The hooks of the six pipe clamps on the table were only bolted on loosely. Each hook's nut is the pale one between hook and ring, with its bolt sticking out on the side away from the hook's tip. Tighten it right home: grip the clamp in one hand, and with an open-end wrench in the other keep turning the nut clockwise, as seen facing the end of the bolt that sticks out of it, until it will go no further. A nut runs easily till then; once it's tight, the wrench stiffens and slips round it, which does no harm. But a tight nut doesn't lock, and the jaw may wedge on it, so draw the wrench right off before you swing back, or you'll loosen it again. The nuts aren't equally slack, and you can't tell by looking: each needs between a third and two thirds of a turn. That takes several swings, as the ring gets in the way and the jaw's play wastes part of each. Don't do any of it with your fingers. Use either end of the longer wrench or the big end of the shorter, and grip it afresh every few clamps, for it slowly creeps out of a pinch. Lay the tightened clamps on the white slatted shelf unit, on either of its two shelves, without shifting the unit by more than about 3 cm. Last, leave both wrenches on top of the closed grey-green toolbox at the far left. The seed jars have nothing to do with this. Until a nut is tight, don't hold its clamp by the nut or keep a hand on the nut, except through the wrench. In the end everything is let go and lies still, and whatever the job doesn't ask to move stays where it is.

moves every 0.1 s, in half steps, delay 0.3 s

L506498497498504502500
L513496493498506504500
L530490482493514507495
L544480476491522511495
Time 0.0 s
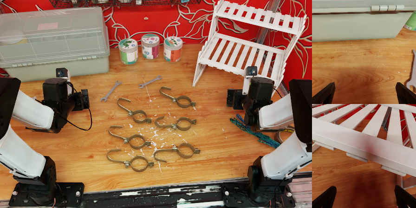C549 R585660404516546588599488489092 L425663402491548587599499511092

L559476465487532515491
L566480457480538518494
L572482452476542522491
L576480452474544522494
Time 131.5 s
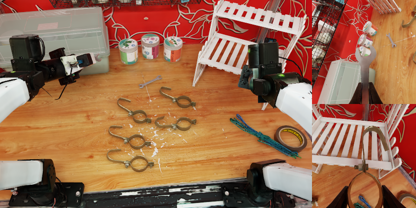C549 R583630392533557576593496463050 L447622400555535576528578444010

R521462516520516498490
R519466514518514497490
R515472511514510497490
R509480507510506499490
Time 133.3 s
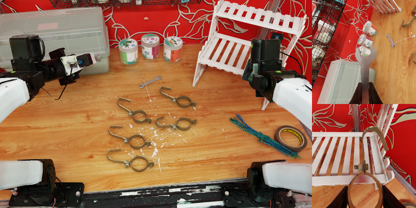C549 R591629399543551575588496452050 L447622400555535576528578444010

R511486585512486501490
R512492579510488501490
R506498569508488501490
R501496556508488501490
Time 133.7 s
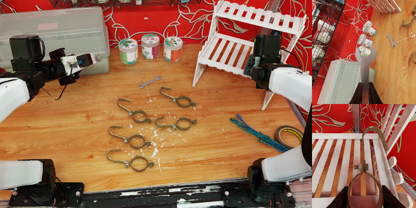C549 R595634409542552574588497453050 L447622400555535576528578444010

R500494548508490501490
R499488538508490501490
R496494528506490500490
R494496524506490500490
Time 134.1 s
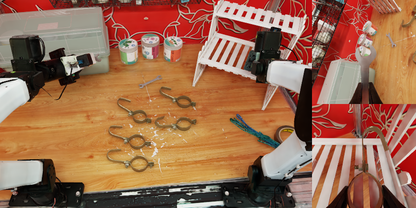C549 R598637419541552575589497454050 L447622400555535576528578444010

R494502520506492500490
R493508517504492500490
R493512513504492500490
R493516509502492500490
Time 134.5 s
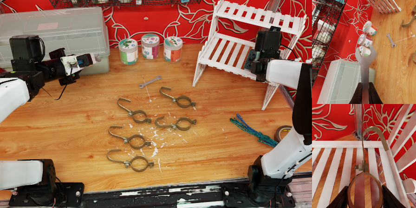C549 R599637422540550577589498455050 L447622400555535576528578444010

R492518505500492502490
R492522501498492502490
R492520501498492502490
R492518501498494502490
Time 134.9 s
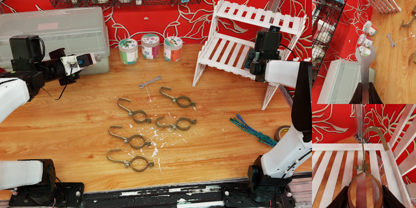C549 R599637423540548578589499455050 L447622400555535576528578444010

R494516502498494502490
R494516502498494502490
R494516502498494502514
R494514502496494500512
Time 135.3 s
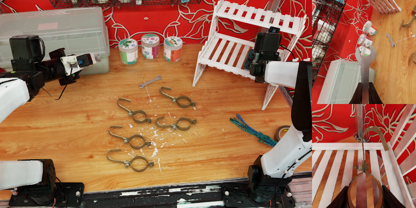C549 R599638423540548578589499455050 L447622400555535576528578444010

R494508502498494500510
R494514496494496500500
R497520494492498501500
R499520492492498501500
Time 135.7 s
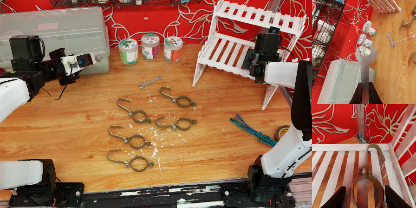C549 R598638424539547579590500456061 L447622400555535576528578444010

R499520492492500501500
R499518492492500499500
R500514494494500500500
R500510496
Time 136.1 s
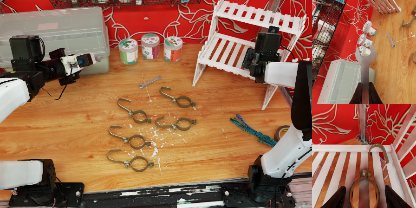C549 R598638425537546580591501458061 L447622400555535576528578444010

R500504498
hold
hold
hold
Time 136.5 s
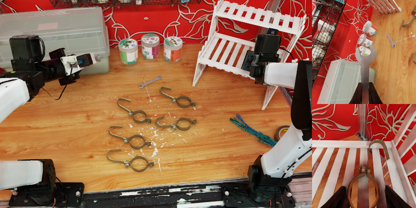C549 R598640424537549579591499458061 L447622400555535576528578444010

hold
R500492498
R498486496
R491474483
R485460469
R478448446
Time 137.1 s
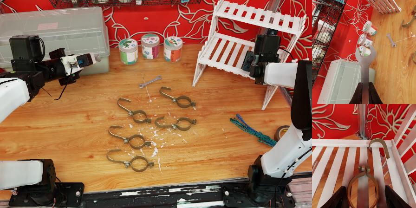C549 R598640424537549579591499458061 L447622400555535576528578444010

R468446429
R470462429
R470476425
R470486421498506502500
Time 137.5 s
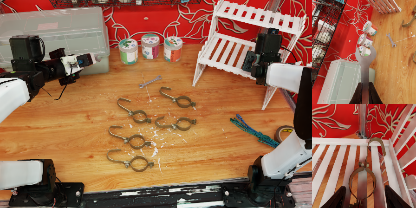C549 R596636419536549579591498459061 L447622400555535576528578444010

R467488413498506502500
R479488434500508502500
R477492434500506500500
R473498432498502500500
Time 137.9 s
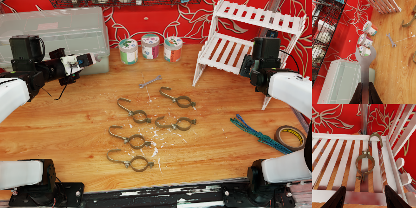C549 R589632408535549580592498461061 L447622400555535576528578444010

R466500427
R460500428500492500500
R453508434498486500500
R464514449496488498500
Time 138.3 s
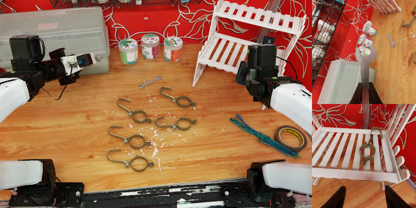C549 R583631398533549581593498463061 L447622400555535576528578444010

R458516454496482498500
R449520458496476498500
R459518465496478498500
R455516464498474498500
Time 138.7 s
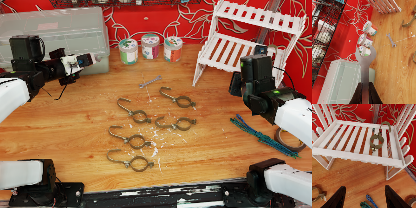C549 R575631389525549583596498473061 L447622400555535576528578444010

R445516463498468498500
R448516468498470498500
R443516465496466498500
R439518463496462498500
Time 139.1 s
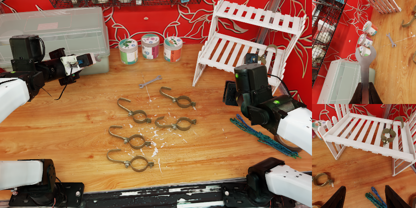C549 R567635383514551585599496486061 L447622400555535576528578444010

R446516468496466500500
R456514472496472500500
R460510477498474500500
R454510474498472500500
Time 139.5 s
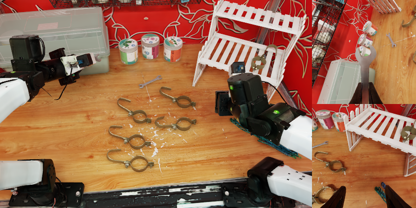C549 R558638378499552585600494505061 L447622400555535576528578444010

R452514472498470500500
R454510472498470500505
R454510472498470500505
R452508474498470502500
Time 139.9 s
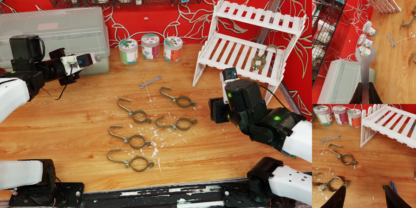C549 R551639374487553584598494519061 L447622400555535576528578444010

R452510474498470502500
R450508474500470502500
R450506474500468502500
R448504474500468504500
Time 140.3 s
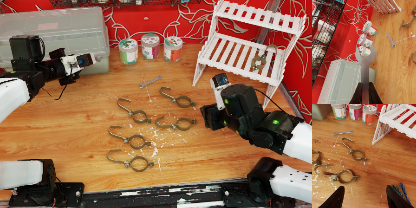C549 R546642371477555580595493531065 L447622400555535576528578444010

R448504476500468504500
R446504474500468504500
R444504473500468504500
R444502475502468506500
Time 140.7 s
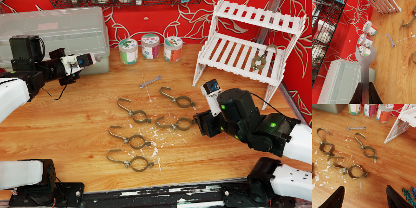C549 R539645366466558574588493547065 L447622400555535576528578444010

R446502476502468506500
R446500476502468506500
R444498473502466506500
R442498473502466506500
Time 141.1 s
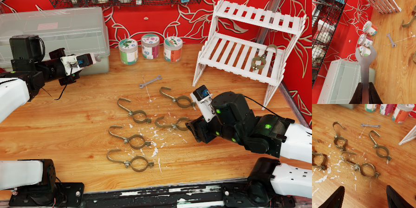C549 R532648362456560567580493559065 L447622400555535576528578444010

R442500471502466506500
R431502464500460506500
R419506457497452508500
R433500464499460508500
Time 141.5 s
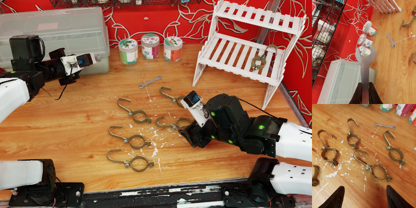C549 R526650359448562558570493571065 L447622400555535576528578444010

R427496462501458510500
R419494457501454510500
R429488464501462512500
R425488462501460512505
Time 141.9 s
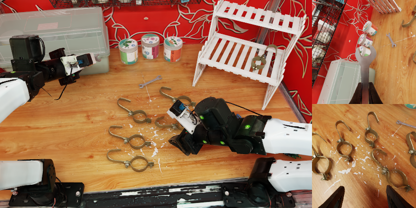C549 R517656353440566545556494583065 L447622400555535576528578444010

R415478461501456516505
R422474468503462516500
R420474467501462516500
R422470470503464516500
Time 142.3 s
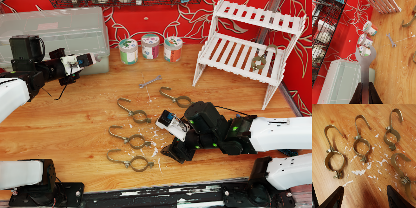C549 R510661348435569531539496592068 L447622400555535576528578444010

R420472467501464514500
R438470475503472514500
R446470477503476514500
R451472480501480514500
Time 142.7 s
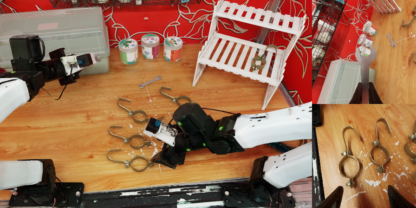C549 R501663343431570518523499597070 L447622400555535576528578444010

R451476480501480512500
R455476482501482512500
R457474482501484512500
R461472487501486512500
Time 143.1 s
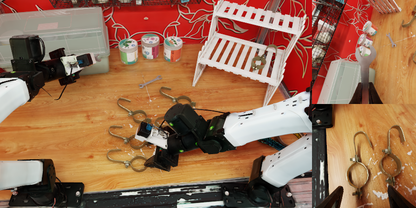C549 R496664340429569510514499599070 L447622400555535576528578444010

R463474487501486512500
R463476487499486512500
R463476485499486510500
R467474487501488510500
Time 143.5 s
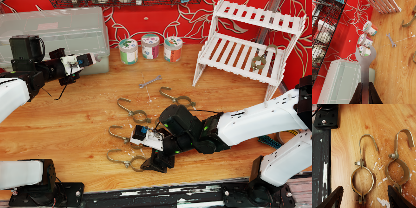C549 R493665338428569506508500600070 L447622400555535576528578444010

R473472490501490512500
R477474492501492510500
R479474492501494510500
R481476492499494510500
